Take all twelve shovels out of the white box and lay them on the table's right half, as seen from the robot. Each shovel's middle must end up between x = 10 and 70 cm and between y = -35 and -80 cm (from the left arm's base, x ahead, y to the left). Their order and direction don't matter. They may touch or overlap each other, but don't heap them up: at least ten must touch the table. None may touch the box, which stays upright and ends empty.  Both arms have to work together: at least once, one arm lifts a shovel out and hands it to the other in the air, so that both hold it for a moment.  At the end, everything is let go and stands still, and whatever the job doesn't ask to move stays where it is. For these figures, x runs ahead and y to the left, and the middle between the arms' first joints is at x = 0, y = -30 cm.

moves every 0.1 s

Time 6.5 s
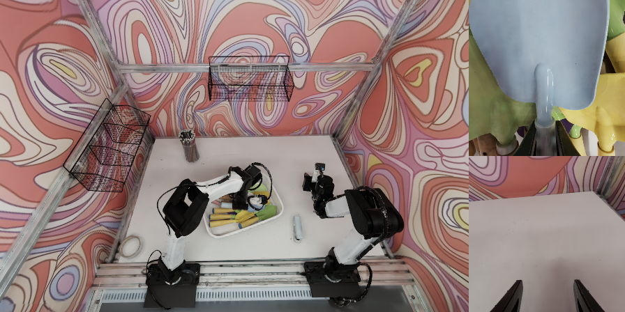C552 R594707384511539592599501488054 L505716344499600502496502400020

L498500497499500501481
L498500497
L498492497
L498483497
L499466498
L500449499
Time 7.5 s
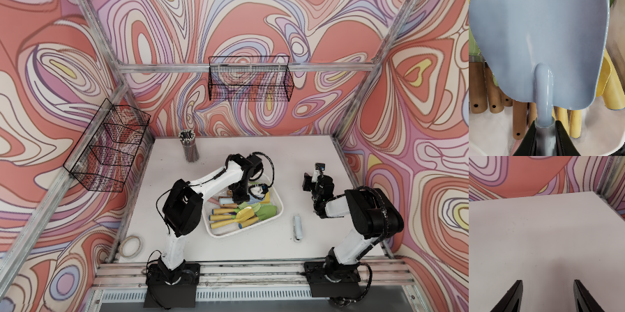C552 R594707384511539592599501488053 L504700345497600496517496402020

L523467512500453488490
L527470514501451487490
R497493497500498499500 L531473518501450486490
R494486495500496498500 L533477520501449486490
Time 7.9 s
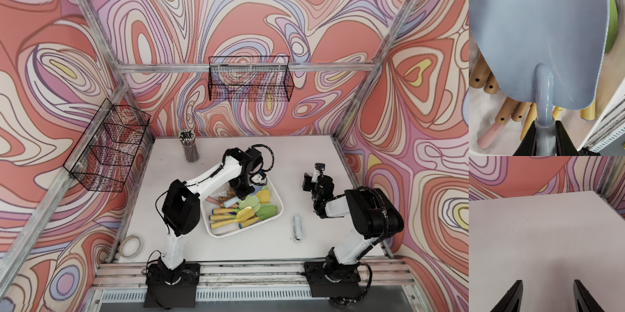C552 R594707384511539591599501488053 L507694347505600495559493419020

R487472489501491496500 L535481523501449486490
R482460484502487494500 L536484524501449487490
R470454474501480491500 L538486526502448486490
R459455467499475488500 L539486528502448486490
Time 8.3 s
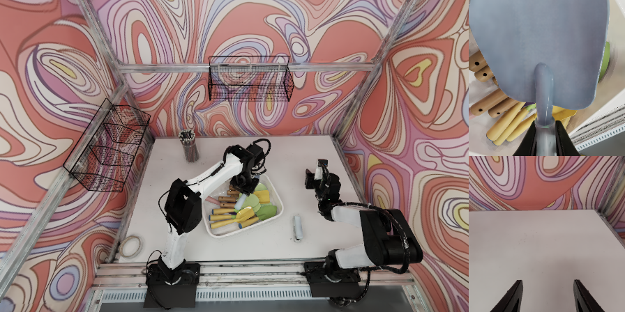C552 R589690380503532595600496498053 L512692350511599496590488457020

R446464455497471486500 L541485529503449485490
R440474448495469484500 L542485530504449485490
R435487442493469483500 L542485530505449485490
R435496440493470482500 L542485529505449485490
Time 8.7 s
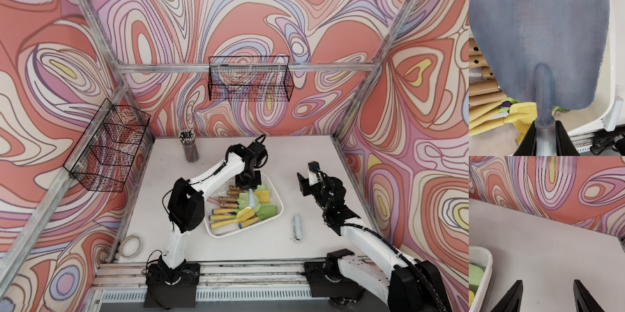C552 R570676365478530593594482528053 L517692355517599501598483506020

R439504443494472482500 L542484528505452485490
R448506448496476483500 L540484528506454486490
R461506458498482485500 L536484528506460487490
R469503466499487488500 L533484526507465489490
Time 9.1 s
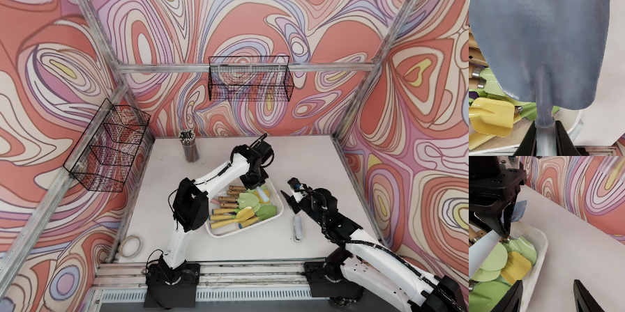C552 R550678348456539581578471556053 L522692359519598508586479546020

R480499478501492491500 L530484524507474490490
R487495486502496494500 L528484521508480491490
R496490495503500497500 L524485518508487492490
R499488499503501500500 L521485515508493493490
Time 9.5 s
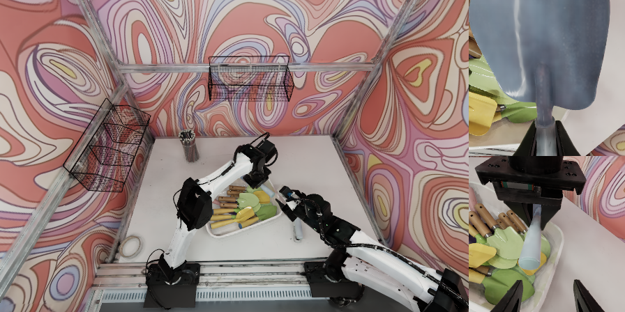C552 R545681343454543577571467562053 L525692361519597512576477561020

R501486502503502501500 L519485513508496493490
R500485502503501501500 L519485513508498494490
R499485502503501502500 L519486512509499494490
R499486501503500502500 L519485512509500494490
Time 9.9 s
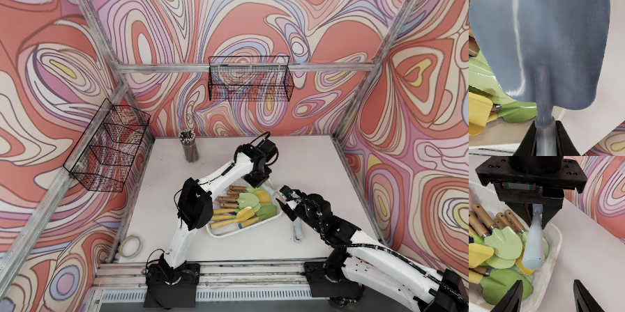C552 R546680343455543578572466561053 L526691362520597514574475563020

R499488501503500502500 L516488510508500495490
R499493500 L512490508505500496490
R499496500 L506495506503500497490
L502499503
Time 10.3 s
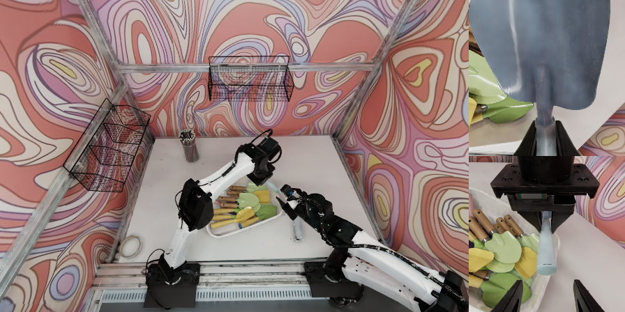C552 R545677343454541579572466560053 L530687365525595520572468561020

L499502501
L498503499
L498503499
L498503498
L498503498
L499503498
